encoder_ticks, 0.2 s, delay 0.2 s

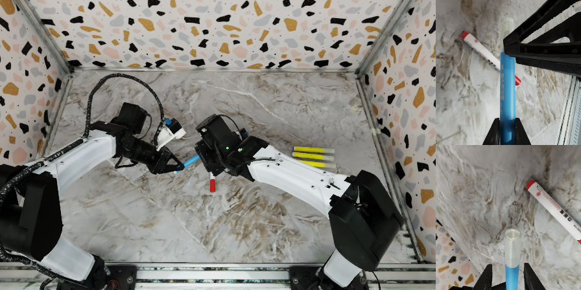R joints 46 103 73 -23 1 98, 326 31 114, 43 42 -80, -65 -47 -60, 32. L joints -15 99 63 -41 46 23, 293 99 102, -4 -75 -67, -68 -47 57, 14. Camera -27 -9 819, 47 0 -88, 0 -100 0
2569,3222,2880,1784,2056,3166,32,1873,3177,2760,1586,2576,2307,14

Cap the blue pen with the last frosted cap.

2414,3077,2820,1584,2051,2882,33,1857,2984,2546,1828,2396,1991,0
